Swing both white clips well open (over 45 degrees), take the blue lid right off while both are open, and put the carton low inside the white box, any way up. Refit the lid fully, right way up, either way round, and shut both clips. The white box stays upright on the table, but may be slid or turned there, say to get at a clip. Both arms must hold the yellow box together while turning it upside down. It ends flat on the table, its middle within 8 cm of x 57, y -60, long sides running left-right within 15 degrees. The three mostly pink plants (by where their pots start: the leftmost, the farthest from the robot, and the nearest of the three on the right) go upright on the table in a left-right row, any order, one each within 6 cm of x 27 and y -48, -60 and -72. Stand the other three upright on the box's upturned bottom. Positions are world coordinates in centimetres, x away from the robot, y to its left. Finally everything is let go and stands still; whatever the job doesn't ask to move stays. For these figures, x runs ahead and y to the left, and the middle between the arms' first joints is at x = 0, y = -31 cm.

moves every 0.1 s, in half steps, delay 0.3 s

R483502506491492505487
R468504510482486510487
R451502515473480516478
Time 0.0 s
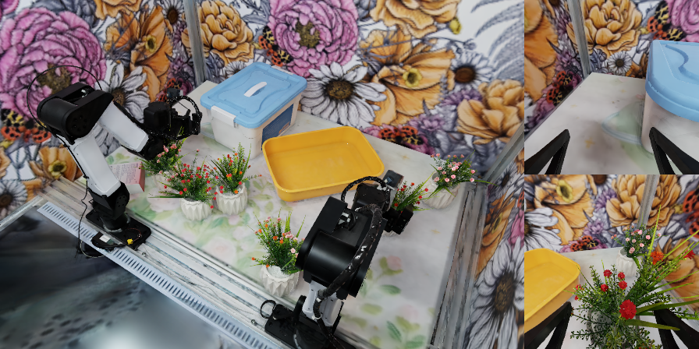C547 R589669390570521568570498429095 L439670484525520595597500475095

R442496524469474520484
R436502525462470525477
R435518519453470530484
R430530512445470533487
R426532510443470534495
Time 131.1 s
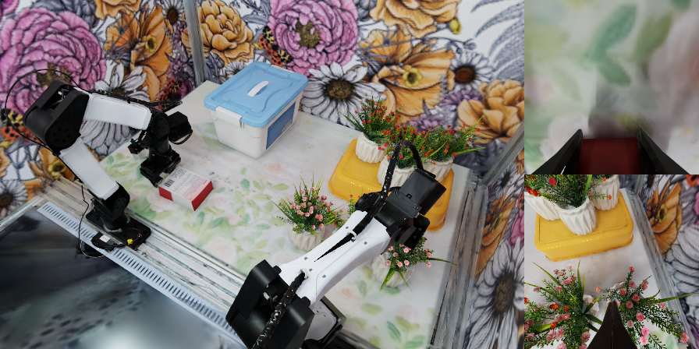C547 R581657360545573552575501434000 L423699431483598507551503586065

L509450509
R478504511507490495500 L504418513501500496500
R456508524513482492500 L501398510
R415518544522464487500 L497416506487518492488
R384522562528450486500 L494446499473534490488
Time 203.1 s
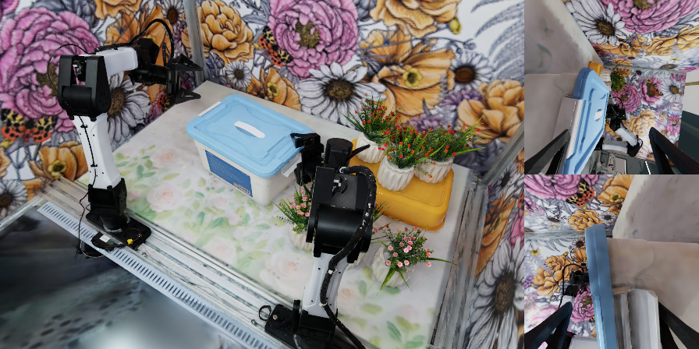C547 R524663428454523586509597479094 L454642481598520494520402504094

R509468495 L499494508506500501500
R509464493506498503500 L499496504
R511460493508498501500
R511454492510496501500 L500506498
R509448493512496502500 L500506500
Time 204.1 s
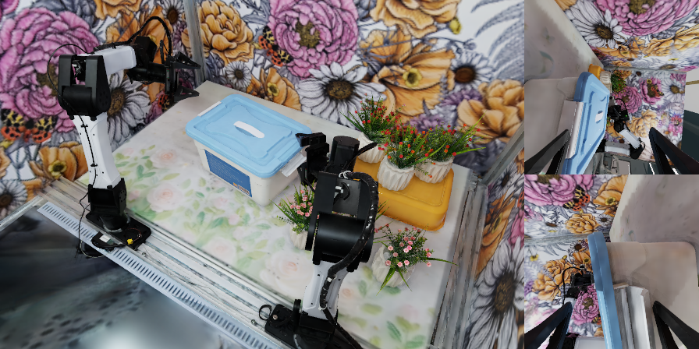C547 R528660425456526586507596474094 L453641483598519496520402501094

R485468508504496503500
R480472511
R485482508
R485492504
R488494502
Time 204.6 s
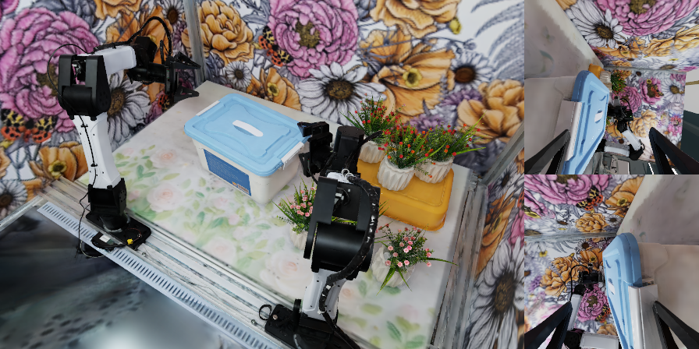C547 R528650427455521587509598480094 L453641483598519496520402501094

R488494502
R488494502
R488494502
R490494503
R494496501
R496496499
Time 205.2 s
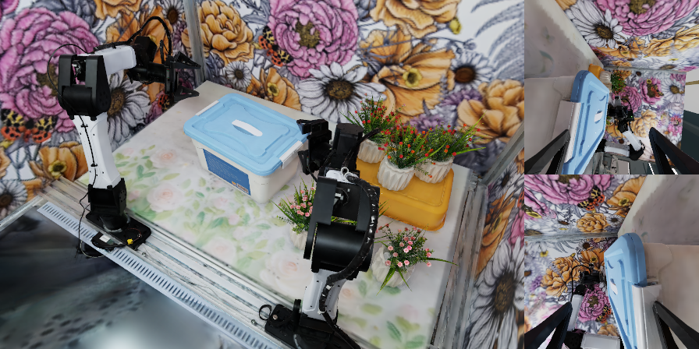C547 R527650427455522587508598480094 L453641483598519496520402501094

hold
hold
R512492490
R525488479
R531464464
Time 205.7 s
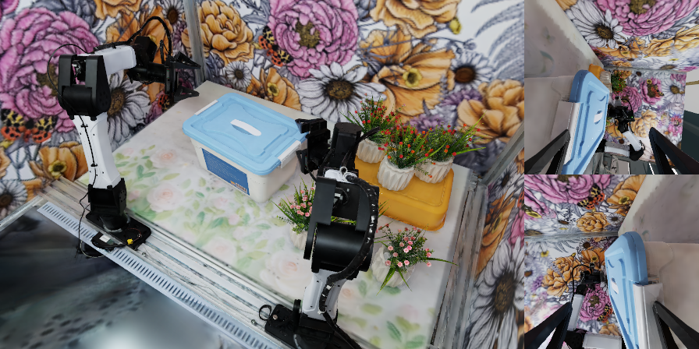C547 R527650427454522586507598479094 L453641483598520496520402501094

R535446452
R532426446
R524416445
R518424446490500499500
R518440448486500500500
R518470458484502502500
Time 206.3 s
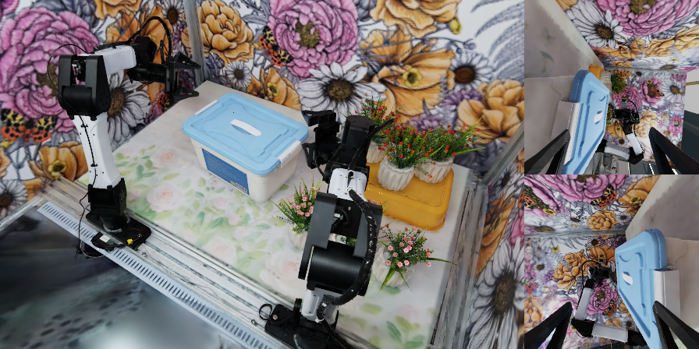C547 R530633420453516587508599486094 L453641483598520496520402501094

R517494468481502503500
R515518480481502503500
R516528490484504502500
R517530496488504500500
R516524498490504501500
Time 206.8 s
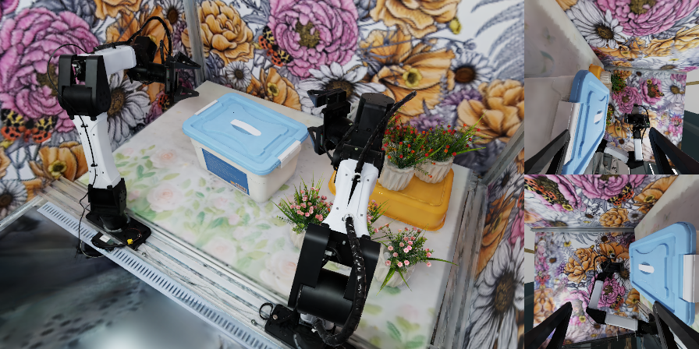C547 R530618412452516586508599486094 L453641483598520496520402501094

R518520499494504499500
R518518499494504499500
R516516500496504499500
R508514501
R504510503
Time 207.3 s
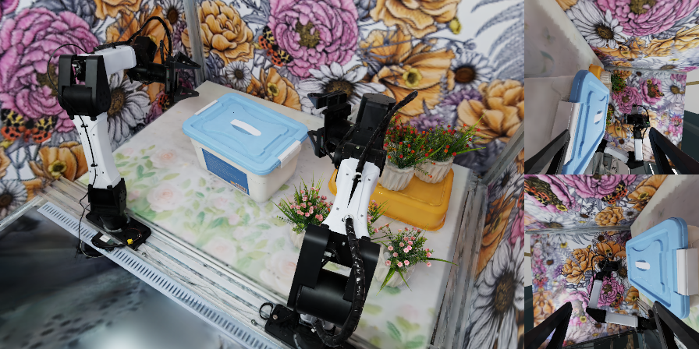C547 R531620412452519586507598482094 L453641483598520496520402501094

R502510502
R502510502
R502510502
R502508502
R502508502
R502508502
R502508502
R502508502
R502506500
hold
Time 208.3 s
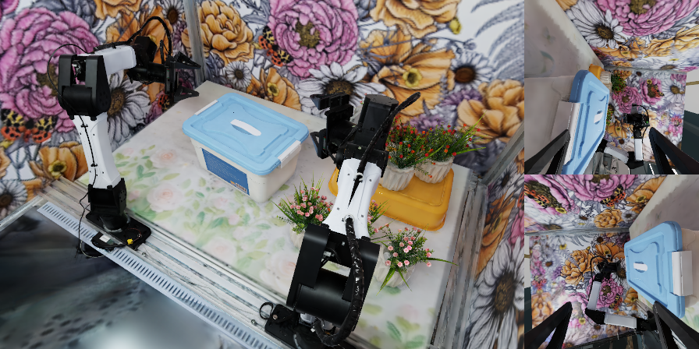C547 R532621411453520586508598481094 L453641483598520496520402501094

hold
hold
hold
hold
hold
